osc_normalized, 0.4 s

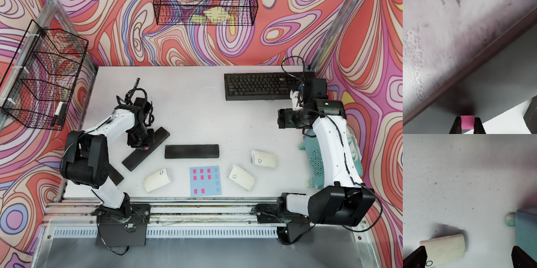R 293 -321 208, 40 0 -92, 0 -100 0, 80. L 266 244 49, -5 1 -100, 10 -100 -1, 11. Camera -142 -2 945, 46 1 -89, 0 -100 -1

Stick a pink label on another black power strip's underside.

[0.000, 0.000, 0.000, 0.000, 0.000, 0.000, -0.73, 0.000, 0.012, -0.026, -0.004, 0.000, 0.001, 1.00]
